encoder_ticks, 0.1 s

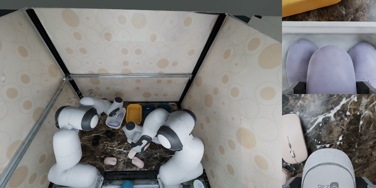R joints 12 13 29 -153 -30 164 -18, 282 -4 89, 4 0 -100, 74 68 3, 59. L joints -9 28 -8 -124 29 147 110, 528 160 80, 3 20 -98, -96 27 2, 57. Camera -91 -49 1128, 66 -4 -75, -3 -100 3
2181,2197,2383,307,1702,3917,1849,59,1945,2364,1962,633,2376,3722,3300,57

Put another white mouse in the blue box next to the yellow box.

2126,2210,2380,330,1740,3925,1798,19,1923,2401,1991,634,2411,3773,3264,16
